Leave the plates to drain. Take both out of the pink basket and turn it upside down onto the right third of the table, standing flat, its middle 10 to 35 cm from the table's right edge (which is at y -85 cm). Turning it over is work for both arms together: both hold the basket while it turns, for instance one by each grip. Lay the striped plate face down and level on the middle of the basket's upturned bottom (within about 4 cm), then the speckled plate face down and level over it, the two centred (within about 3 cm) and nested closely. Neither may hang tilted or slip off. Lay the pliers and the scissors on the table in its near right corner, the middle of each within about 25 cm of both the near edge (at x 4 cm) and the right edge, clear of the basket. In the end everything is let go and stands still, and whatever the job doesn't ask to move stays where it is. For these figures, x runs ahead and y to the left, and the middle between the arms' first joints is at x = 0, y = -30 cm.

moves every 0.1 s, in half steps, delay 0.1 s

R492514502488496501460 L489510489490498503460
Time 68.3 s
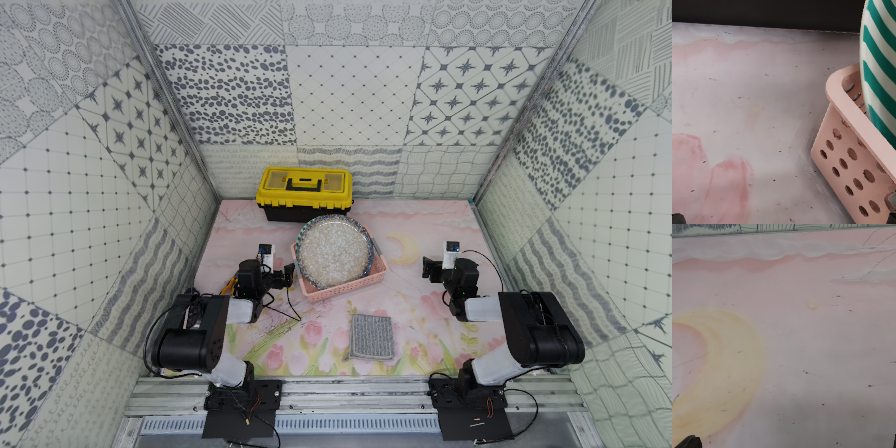C551 R591701381497543590600504502089 L454702377525546585597485479089

R485526506478492504460 L479522477482496503460
R471522522467484507460 L456518460472492505460
R459512540459478511479 L435510449470488506476
R446484552454474514489 L410490435469482508486
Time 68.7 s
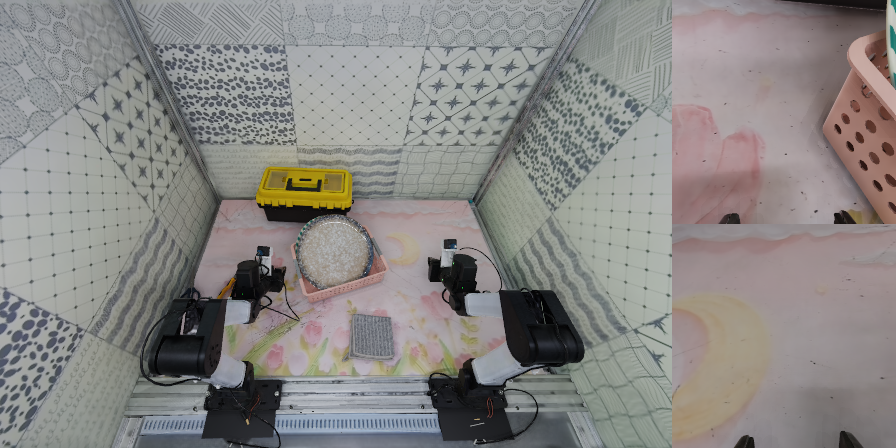C551 R589703383493551586600506504036 L450705373522553582598485484035

R437470550449470518500 L401482423469480508500
R430452531445468519500 L393478417470478510500
R424444510442466522500 L390476415470476510500
R422436477438466523500 L386484413468476511500
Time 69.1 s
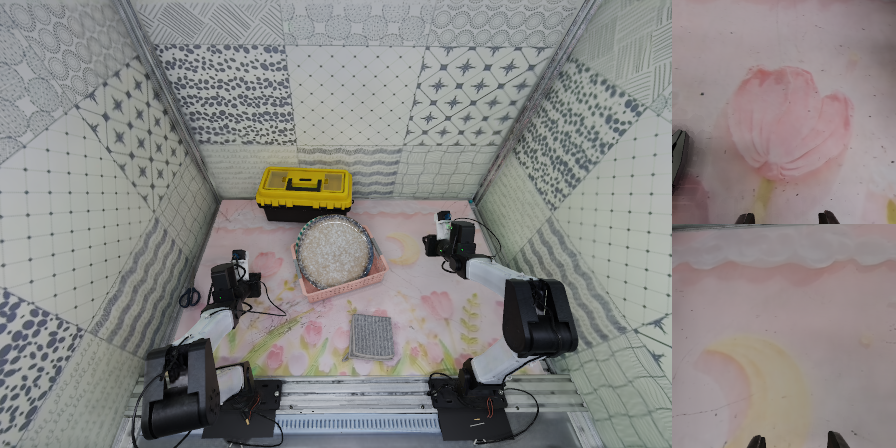C551 R582691397479562576598515514030 L431700363505563578599489502027

R422426457436466523500 L385488409465476509500
R425416429434468526500 L386490406464476505500
R428406409434470526500 L390486405468476502500
R431398388439470527500 L410482412475480500500
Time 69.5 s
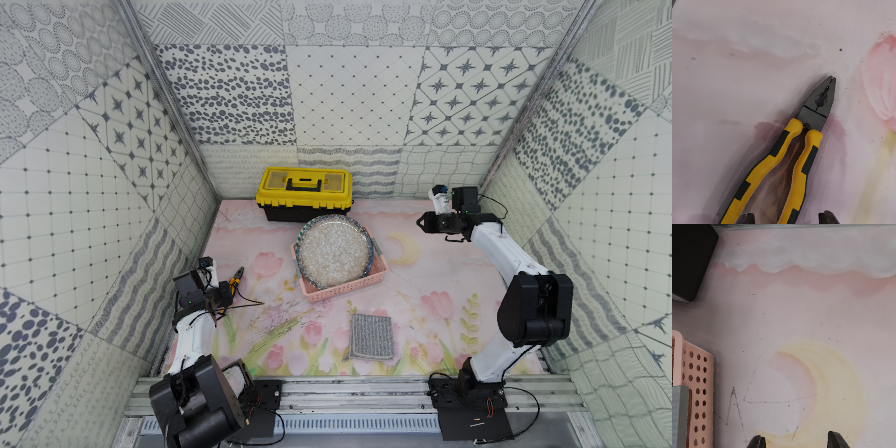C551 R572672399463572558593529523030 L408698350486573566597497524027

R434390377441472526500 L429480422479482499500
R443400379450476524500 L456484443487490497500
R450410389458478522500 L469482463493494498500
R462442411467484517500 L487486483
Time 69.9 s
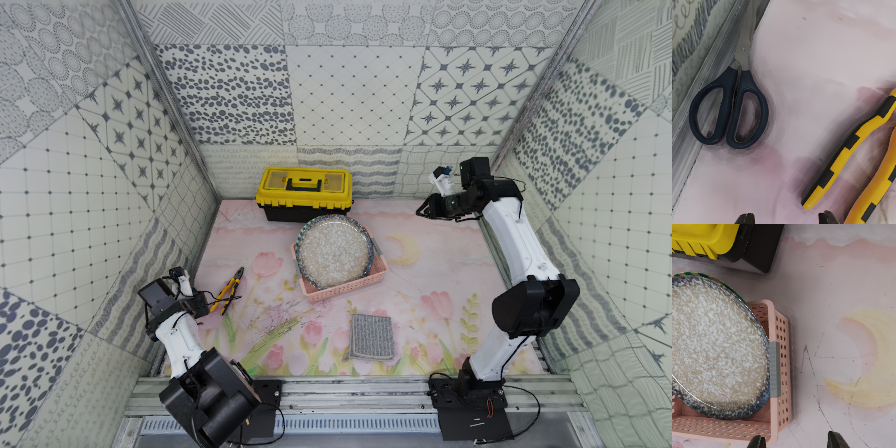C551 R565650388449576541586543526030 L394696338476579556592501538027

R470460435476486513500 L499488496
R478486456482490509500 L503488503
R482496470487492506500 L502486506
R484502477491492505500 L500486506
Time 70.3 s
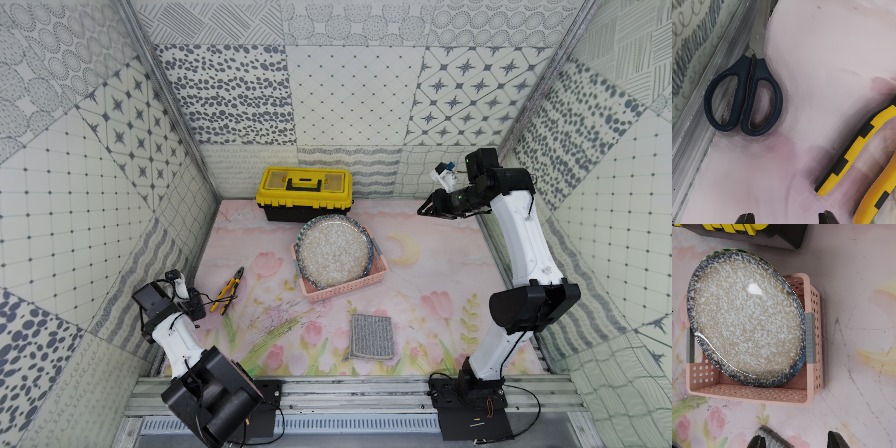C551 R562643381445576533583549526030 L393696336476580554592502539027

R485500483493494504500 L500486506
R486498487495494505500 L499488504
R484498488497494505500 L501494502
R487496491497494503500
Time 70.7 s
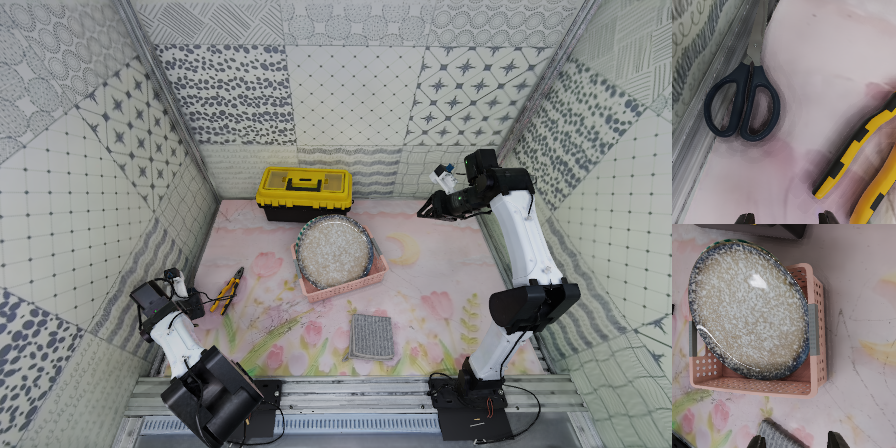C551 R562644380444577531583551525030 L393694336477580556593501538027

R492498494
R497498497
hold
hold
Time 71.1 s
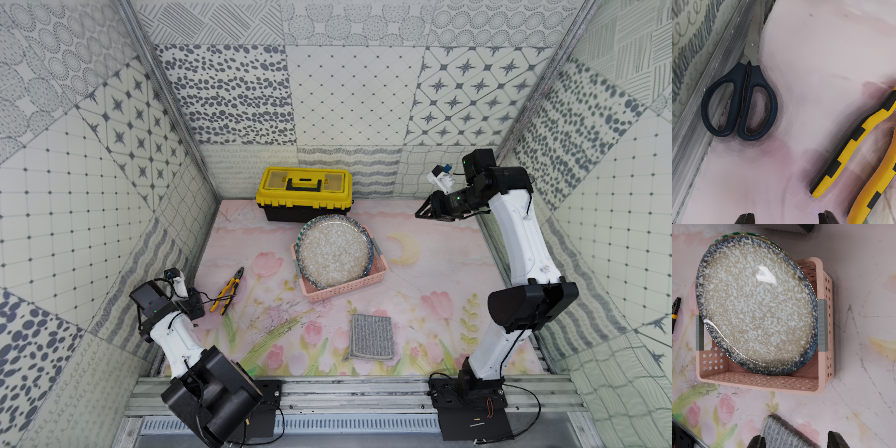C551 R560643379442576528581552526030 L394694336477580556593500537027

hold
hold
L489500513503500503500
L478502527506500509500
L465512549507502511500
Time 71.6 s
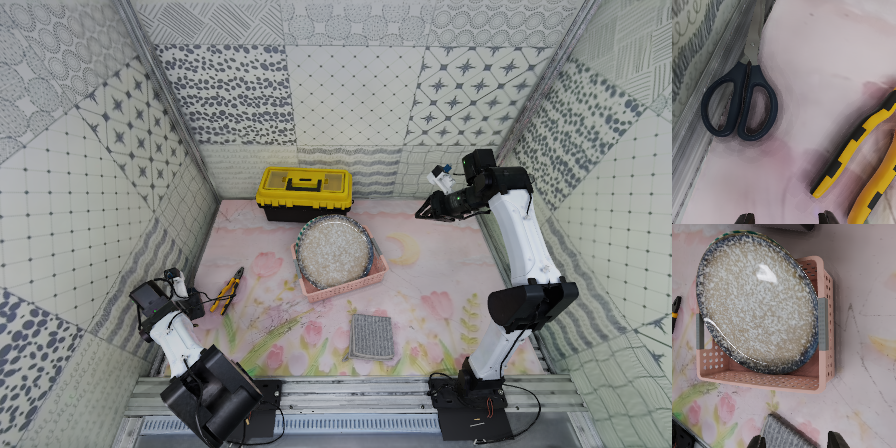C551 R560644379442577528581552526030 L393695337478580556593500537027

L456522568509504512500
L457542580507506511500
L456554584506506509500
L462554574506504509500
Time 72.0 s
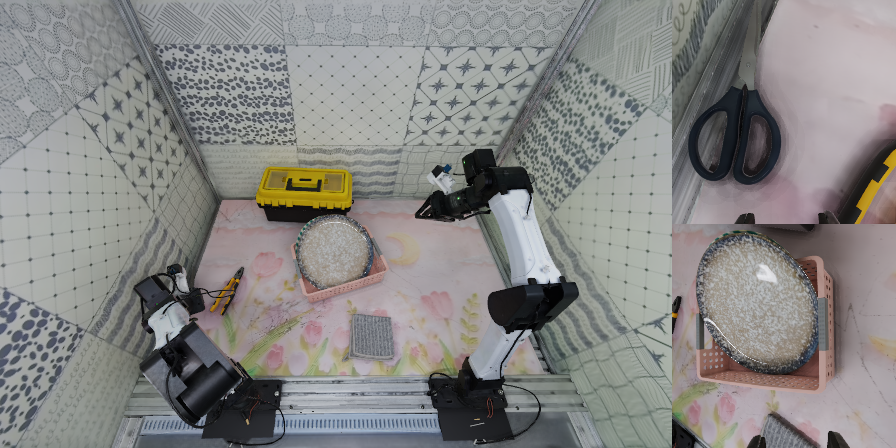C551 R560644379442577528581552526030 L389703345480580556594500533027

L465550563506502509500
L475538546506498509500
L480530534506498509500
L487524522506496507500
